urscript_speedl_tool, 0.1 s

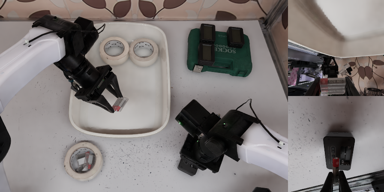R 161 663 152, -9 100 0, 88 8 -47, 8. L -61 569 282, 60 74 -32, 47 0 88, 41. Camera 729, 3 88 47, 100 -4 0

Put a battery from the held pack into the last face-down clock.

speedl(in_tool([0.002, 0.007, 0.003, 0.00, 0.00, 0.00]), a=5) # right
rq_move(255) # right
speedl(in_tool([0.000, 0.000, 0.000, 0.00, 0.00, 0.00]), a=5) # left
rq_move(187) # left
